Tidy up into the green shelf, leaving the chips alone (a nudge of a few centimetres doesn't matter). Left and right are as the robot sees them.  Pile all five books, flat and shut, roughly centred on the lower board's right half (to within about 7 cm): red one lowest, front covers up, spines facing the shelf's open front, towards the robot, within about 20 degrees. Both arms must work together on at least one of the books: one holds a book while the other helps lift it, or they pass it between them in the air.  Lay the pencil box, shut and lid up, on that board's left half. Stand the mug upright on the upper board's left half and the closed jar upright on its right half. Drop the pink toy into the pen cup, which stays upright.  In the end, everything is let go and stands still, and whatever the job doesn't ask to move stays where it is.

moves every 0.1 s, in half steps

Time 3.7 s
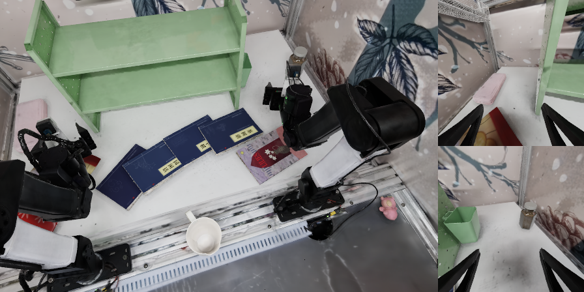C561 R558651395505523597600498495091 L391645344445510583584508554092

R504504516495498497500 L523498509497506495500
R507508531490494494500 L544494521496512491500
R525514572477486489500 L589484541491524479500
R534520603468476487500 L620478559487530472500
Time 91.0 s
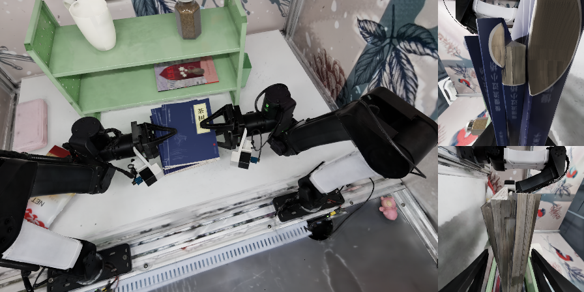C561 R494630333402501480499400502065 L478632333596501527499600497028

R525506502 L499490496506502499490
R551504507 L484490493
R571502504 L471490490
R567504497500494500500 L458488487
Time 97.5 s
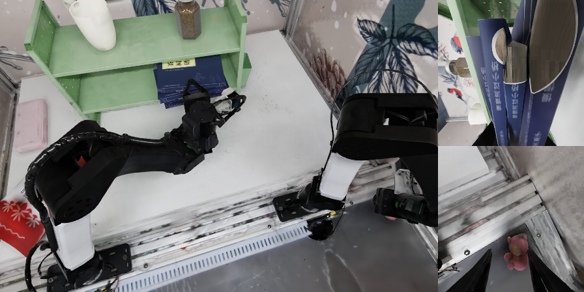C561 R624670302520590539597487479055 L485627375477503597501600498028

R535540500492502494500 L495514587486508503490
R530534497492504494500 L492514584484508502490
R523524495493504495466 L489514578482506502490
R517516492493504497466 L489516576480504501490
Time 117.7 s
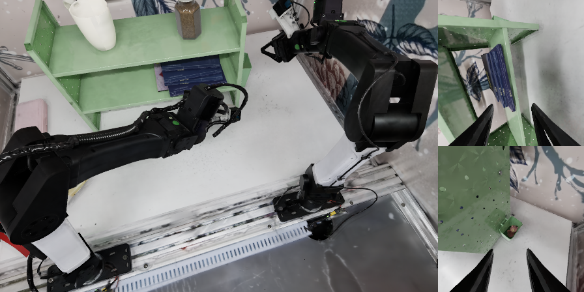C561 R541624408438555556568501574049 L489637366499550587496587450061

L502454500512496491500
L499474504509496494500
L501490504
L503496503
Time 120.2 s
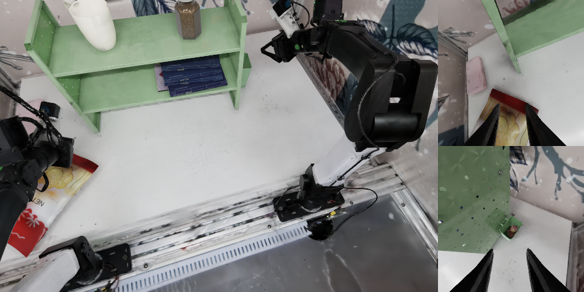C561 R541624408438555556568501574049 L398644334484567572597523500042

L407574515482472455495
L393560537486476464495
L388552540494480475500
L389550534498482480500
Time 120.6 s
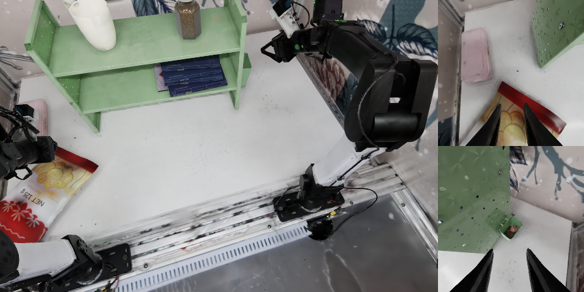C561 R541624408438555556568501574049 L378656338484578561598507517037

L404554518498484484500
L416554511498486484500
L429548504499490488500
L433542503498490490500
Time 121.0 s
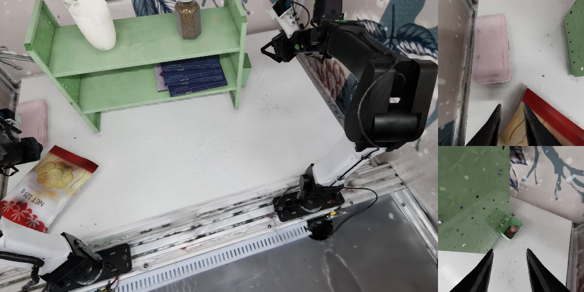C561 R541624408438555556568501574049 L363664339482580557596502527037

L443544501498492492500
L451546501496492493500
L469552501498496492500
L480554502499498494500
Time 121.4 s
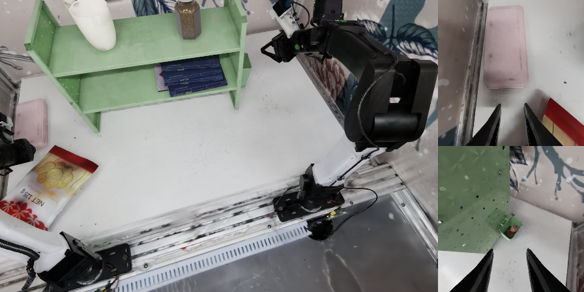C561 R541624408438555556568501574049 L355669340480581555595501532037

L490550502
L492544502
L495534497
L501526494
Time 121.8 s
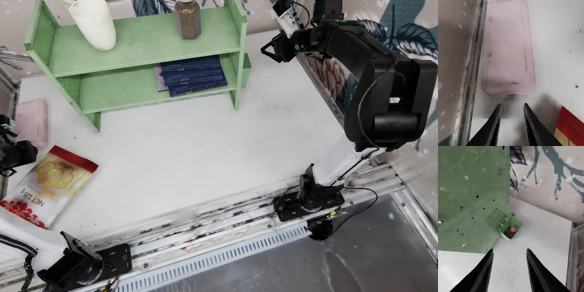C561 R541624408438555556568501574049 L353673342480580556595502532037

L502520491499500494500
L504520491496500493500
L506522488496500493500
L506522488496500493500
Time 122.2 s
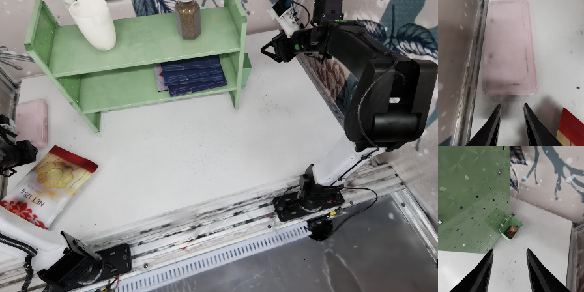C561 R541624408438555556568501574049 L353673342479580556594502533037

L506520490496500493500
L508516492497502495500
L509510496
L509506496
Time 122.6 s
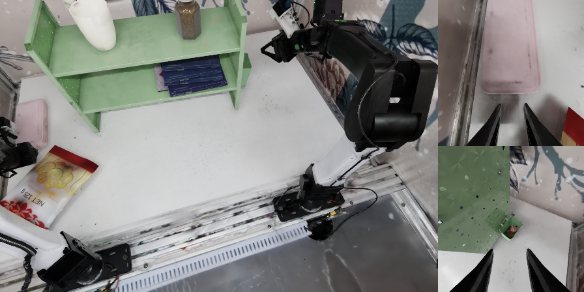C561 R541624408438555556568501574049 L353675341480581555594500533037

L507506496
L507504496
L505504497
L503504497
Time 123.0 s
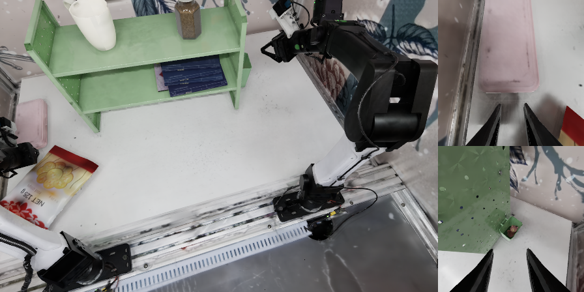C561 R541624408438555556568501574049 L353675341481581555595499533037

L502502498
hold
hold
L496504509
L490506521
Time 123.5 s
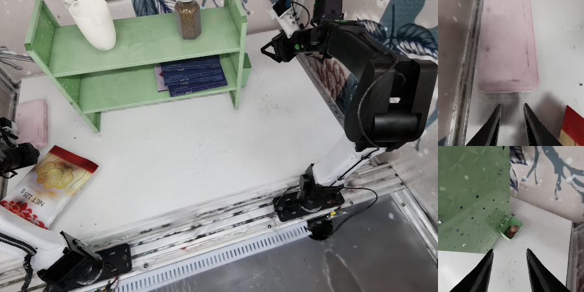C561 R541624408438555556568501574049 L353676341482582555595499532037

L483506535502498500500
L476496548
L476492557507498503500
L477490563507500505500
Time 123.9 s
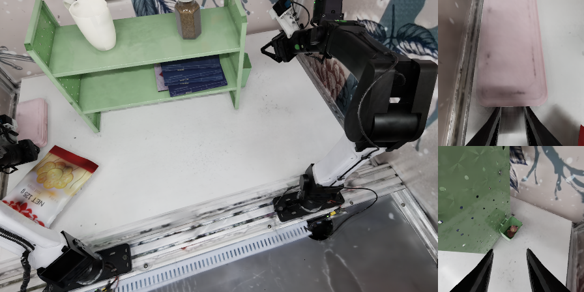C561 R541624408438555556568501574049 L350678346483581555595499532037

L479490562509500504500
L478490565509498504500
L476490565509498504500
L476490567509498504500
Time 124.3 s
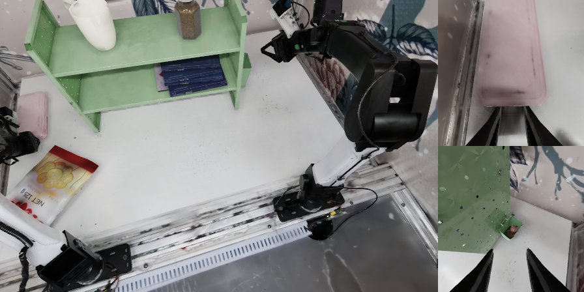C561 R541624408438555556568501574049 L347678354482580558595499531037

L476490565510498506500
L478490565510498506500
L478490565509498504500
L476490567509498504500
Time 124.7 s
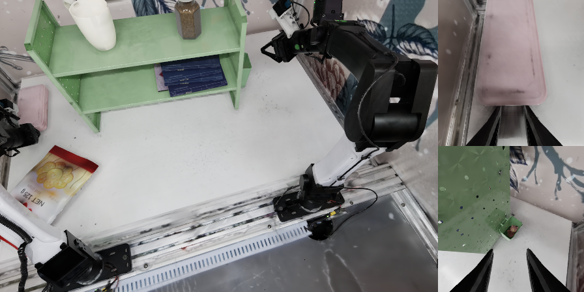C561 R541624408438555556568501574049 L344678362482577561595499530037

L476490565509498504500
L480490564509498504500
L481490562509498504500
L482490564509498504500
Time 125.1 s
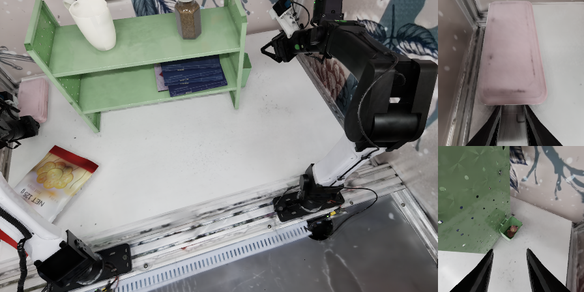C561 R541624408438555556568501574049 L341678371481575564596499529037

L482490564509498504500
L480490566509498504500
L482492564509498502500
L482490564509498502500
